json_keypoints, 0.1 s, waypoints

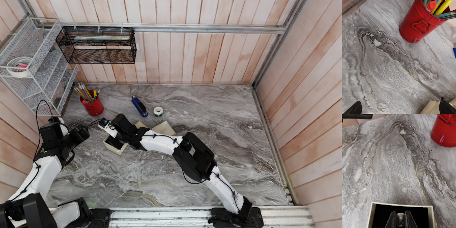R 338 241 78, 33 72 -62, 91 -42 0, 12. L 326 377 124, 75 6 -66, 41 -82 39, 90. Camera -94 -28 887, 57 -2 -82, -1 -100 1
{"right": {"points": [298.8, 155.4, 152.2, 323.7, 248.0, 78.3, 352.8, 234.7, 78.3]}, "left": {"points": [236.4, 370.1, 204.0, 348.5, 332.1, 145.7, 303.1, 422.4, 102.9]}}

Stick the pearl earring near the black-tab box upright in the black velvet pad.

{"right": {"points": [297.2, 153.4, 145.1, 324.3, 241.7, 67.5, 346.4, 231.6, 67.6]}, "left": {"points": [236.2, 369.2, 204.2, 349.0, 330.8, 146.5, 302.4, 422.5, 102.8]}}
